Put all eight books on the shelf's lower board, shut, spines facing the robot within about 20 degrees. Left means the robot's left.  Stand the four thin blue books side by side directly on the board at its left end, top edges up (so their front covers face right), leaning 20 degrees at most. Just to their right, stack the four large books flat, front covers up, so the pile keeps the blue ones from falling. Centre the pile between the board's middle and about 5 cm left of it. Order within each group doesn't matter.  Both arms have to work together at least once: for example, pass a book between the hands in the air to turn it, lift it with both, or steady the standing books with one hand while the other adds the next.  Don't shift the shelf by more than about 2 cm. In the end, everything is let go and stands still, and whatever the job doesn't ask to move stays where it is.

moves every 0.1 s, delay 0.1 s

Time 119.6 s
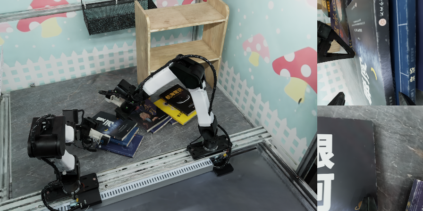C541 R454746513449582527546499589000 L437739486549554569469584456059

R536537485494498486500 L506510506496499497500
R536538484493498485500 L506503512502500494500
R537538484493498484500 L507499515504500492500
R538538484492498484500 L506498514505500492500
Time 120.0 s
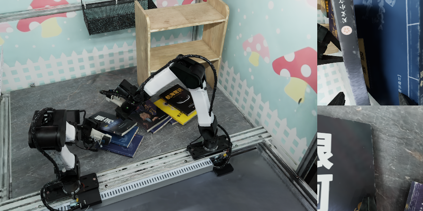C541 R454746514447580528546500589000 L438741488550552569471585457059

R537538484492498484500 L506496511504500493500
R537537484492498484500 L505497508503500493500
R536536483492498484500 L505497507503501494500
R535536483492498484500 L505496507504501494500
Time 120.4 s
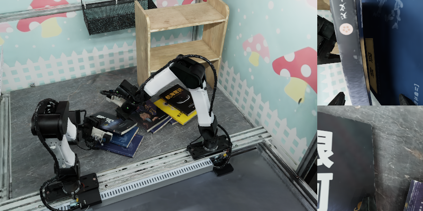C541 R454746514448581528546499589000 L440741492553546571475589461059

R535536483492498484500 L506495507504501494500
R532533484493498485500 L505495506504502493491
R532532485493498486500 L505496505505502492491
R531532485493498486500 L504495504505502493495
